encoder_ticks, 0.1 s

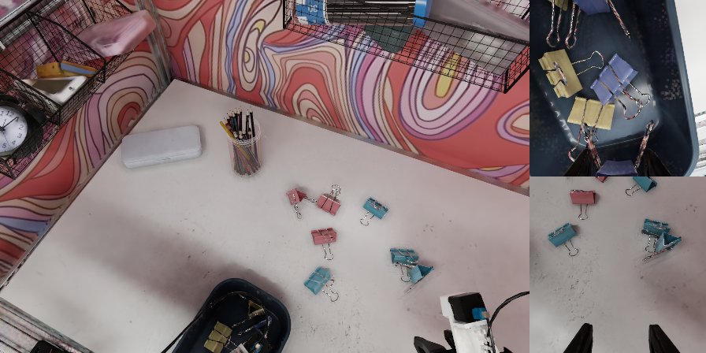R joints 6 66 46 -35 -18 -24, 291 -225 152, 51 36 -78, 57 -82 -1, 43. L joints -74 86 57 -58 -9 -48, 96 60 90, 16 -2 -99, -41 -91 -4, 38. Camera 135 -10 722, 48 21 -85, 40 -92 0
2112,2800,2568,1651,1846,1778,43,1206,3022,2701,1393,1948,1501,38

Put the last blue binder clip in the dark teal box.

2112,2800,2568,1651,1846,1778,43,1204,3030,2681,1442,1957,1509,15
